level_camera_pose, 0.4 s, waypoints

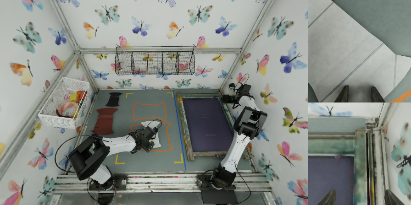R 576 782 676, -2 74 67, 100 1 2, 67. L -31 845 332, 26 90 34, 75 3 -66, 31. Camera 870, 0 78 63, 100 0 0
R644696419498574567600501502067 L492711333526590534575503434031

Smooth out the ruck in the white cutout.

R644696419498574567600500503067 L493708333530591528573497432044
